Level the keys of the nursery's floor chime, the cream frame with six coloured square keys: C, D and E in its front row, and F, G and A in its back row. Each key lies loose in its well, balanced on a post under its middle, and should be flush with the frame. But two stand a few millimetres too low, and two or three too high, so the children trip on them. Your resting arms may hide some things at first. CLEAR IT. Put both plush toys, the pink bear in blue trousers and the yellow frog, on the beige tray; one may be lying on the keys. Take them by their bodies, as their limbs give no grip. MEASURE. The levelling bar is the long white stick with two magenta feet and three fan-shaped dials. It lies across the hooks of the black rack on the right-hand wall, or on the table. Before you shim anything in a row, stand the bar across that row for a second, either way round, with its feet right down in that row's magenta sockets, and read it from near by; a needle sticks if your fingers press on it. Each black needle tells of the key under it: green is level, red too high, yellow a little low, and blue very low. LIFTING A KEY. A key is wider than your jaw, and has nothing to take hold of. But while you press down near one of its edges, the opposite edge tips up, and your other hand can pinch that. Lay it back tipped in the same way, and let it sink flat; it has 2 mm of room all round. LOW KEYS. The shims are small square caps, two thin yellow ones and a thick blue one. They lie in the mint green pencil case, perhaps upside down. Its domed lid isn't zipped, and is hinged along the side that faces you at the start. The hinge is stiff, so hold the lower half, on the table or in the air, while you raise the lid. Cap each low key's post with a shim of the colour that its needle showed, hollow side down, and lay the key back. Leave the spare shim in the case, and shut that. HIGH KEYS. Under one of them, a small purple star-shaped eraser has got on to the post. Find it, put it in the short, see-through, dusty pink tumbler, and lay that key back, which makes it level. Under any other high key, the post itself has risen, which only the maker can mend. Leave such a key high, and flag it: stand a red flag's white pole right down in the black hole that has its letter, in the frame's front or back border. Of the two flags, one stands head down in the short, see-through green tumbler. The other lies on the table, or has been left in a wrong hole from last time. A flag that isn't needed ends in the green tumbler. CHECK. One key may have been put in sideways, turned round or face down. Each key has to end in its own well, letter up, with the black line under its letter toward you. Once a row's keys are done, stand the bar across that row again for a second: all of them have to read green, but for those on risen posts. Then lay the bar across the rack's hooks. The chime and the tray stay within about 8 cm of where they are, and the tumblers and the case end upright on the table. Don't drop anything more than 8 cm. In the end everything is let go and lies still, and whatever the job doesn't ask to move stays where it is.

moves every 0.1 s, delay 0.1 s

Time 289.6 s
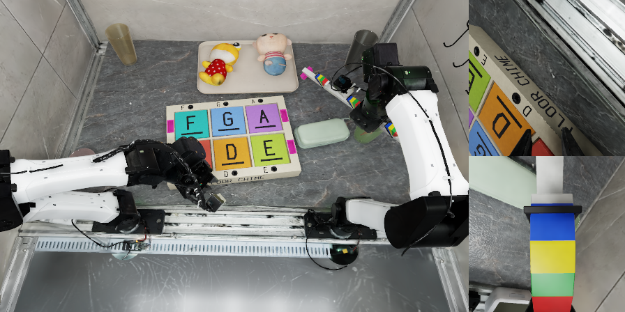C563 R596653356540587530572450549014 L486688323553584514438549439024

R569453512517525485490
R570452514518525484490
R571451515518526483490
R571449515518526483490
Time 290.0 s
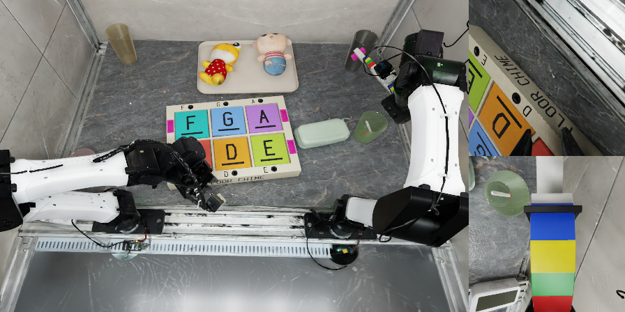C563 R616645355556579525575439524014 L486688323553584514438549439024

R563451515518523484490
R556454513517520485490
R537463510514514487490
R524470509512509490490
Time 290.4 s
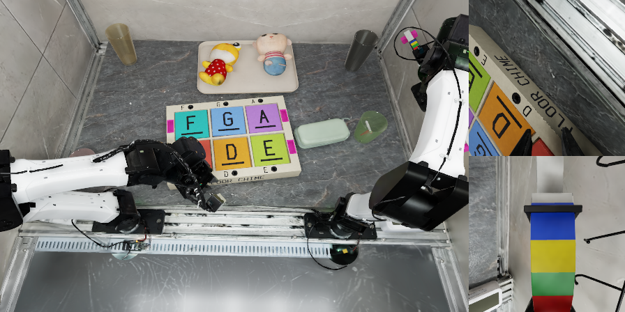C563 R631638357567572519572431507014 L486688323553584514438549439024

R514475508510506491490
R512477508510505492490
R512477508510505493490
R512478508510505493490
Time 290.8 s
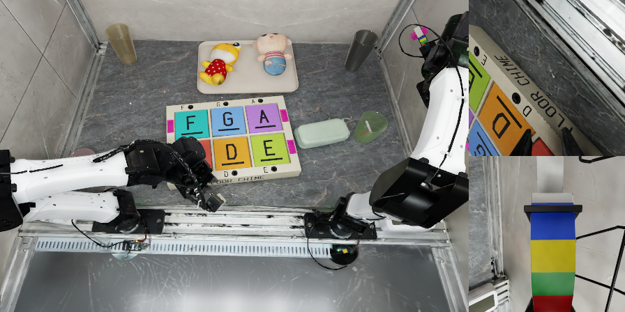C563 R633636357569570518570429503014 L486688323553584514438549439024

R510480507509504494490
R508487505506503496490
R505493503503502498490
R502497501
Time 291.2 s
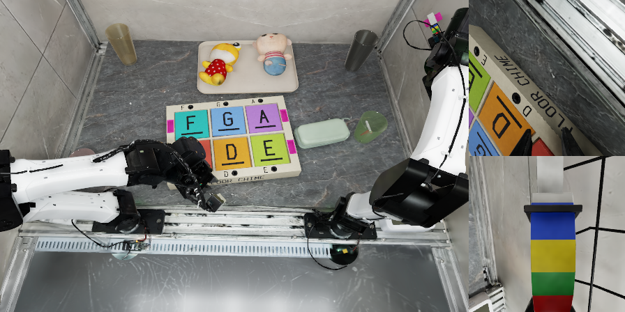C563 R635631359573565520567426496014 L486688323553584514438549439024

hold
hold
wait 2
R508503500
R516504500
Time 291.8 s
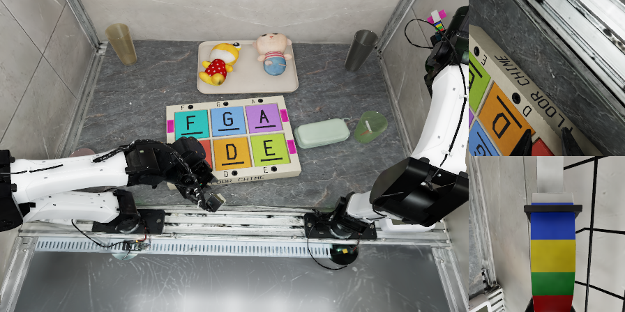C563 R636631359574564520566425495014 L486688323553584514438549439024

R522506501
R523509505499496500490
R521511508499495500490
R518513509498494501490
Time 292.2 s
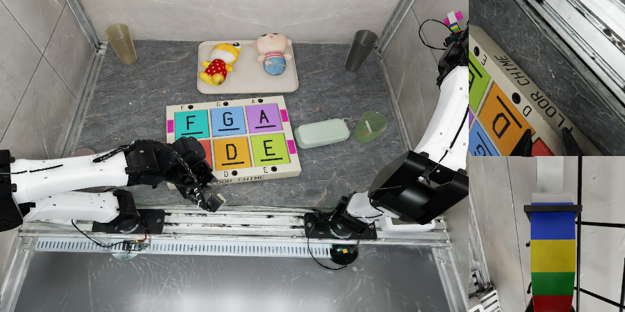C563 R645630357576563518565424491014 L486688323553584514438549439024

R512514509498494501490
R507517508498494502490
R505518506498495501490
R504518505498496501490
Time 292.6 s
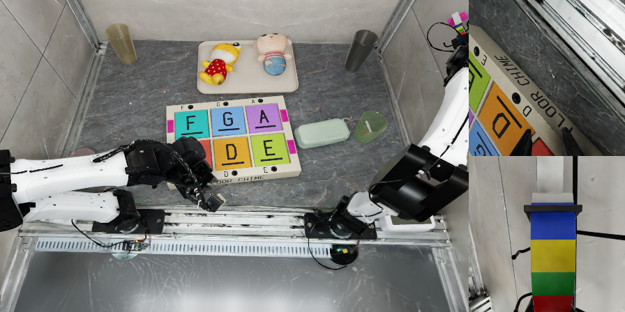C563 R648633358575563520565424493014 L486688323553584514438549439024

R504517503498497501490
R503516502498498501490
R503514501
R502515500
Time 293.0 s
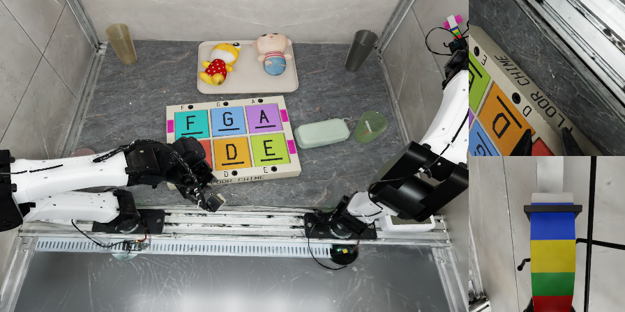C563 R649636359575563521566425494014 L486688323553584514438549439024

R502516499
R502515498
R501511497
R501507497
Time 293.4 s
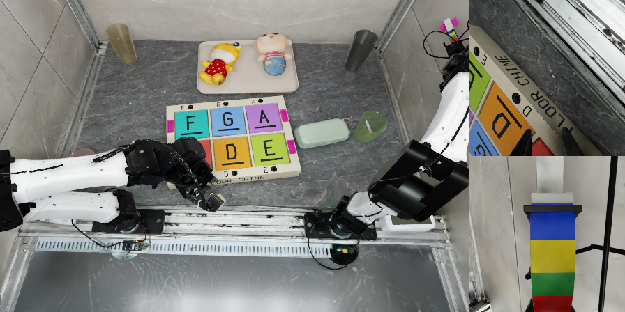C563 R649638360574564521566425495014 L486688323553584514438549439024

R501507497
R501507497
R501507497
R501505496
R501504496
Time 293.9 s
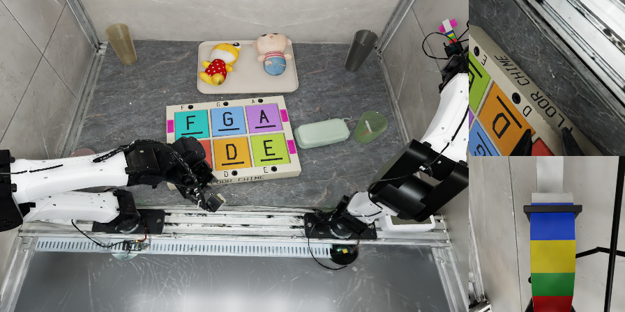C563 R649639360574564522566425495014 L486688323553584514438549439024

R500504496
R500504496
R500504496
R501504497
